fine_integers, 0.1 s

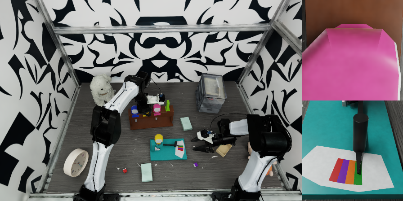R 259 -163 40, -2 91 -42, 100 2 0, 45. L 428 77 111, 0 -30 -95, -100 -9 2, 46. Camera -124 68 889, 63 -1 -78, -1 -100 0
25858,-16309,3989,-15023,-15294,-9644,4473,42828,7726,11131,21442,-19527,3088,4603

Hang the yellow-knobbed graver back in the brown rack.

25855,-16307,3991,-15023,-15293,-9644,4616,43260,6752,12127,20659,-19720,3910,136
